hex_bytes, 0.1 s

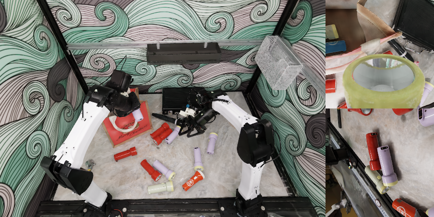R 88 699 443, -68 67 -32, 60 75 30, 71. L -140 570 504, 21 83 52, 87 -41 29, 35. Camera 879, -2 75 66, 100 3 0

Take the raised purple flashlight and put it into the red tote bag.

7C286681A73B8108723B085E7E780B8CA8477F8CED
